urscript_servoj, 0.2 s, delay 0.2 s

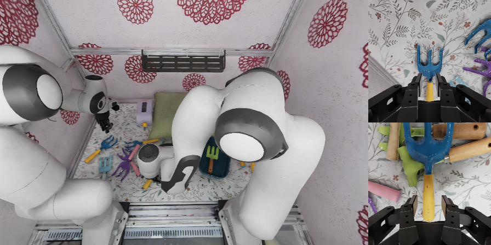R joints 50 14 13 -151 -35 172 84, 165 119 59, 10 13 -99, -53 -83 -16, 40. L joints 0 3 8 -143 16 139 -14, 426 401 129, -14 17 -97, -58 -81 -5, 23. Camera -129 -35 868, 63 -2 -78, -2 -100 1
servoj([0.8728, 0.2406, 0.2305, -2.6289, -0.6119, 3.0019, 1.4747]) # right
rq_move(135) # right
servoj([0.0047, 0.0567, 0.1456, -2.5015, 0.2762, 2.4217, -0.2357]) # left
rq_move(187) # left

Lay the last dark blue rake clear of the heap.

servoj([0.9632, 0.3456, 0.1210, -2.5718, -0.7054, 3.0630, 1.5532]) # right
rq_move(188) # left
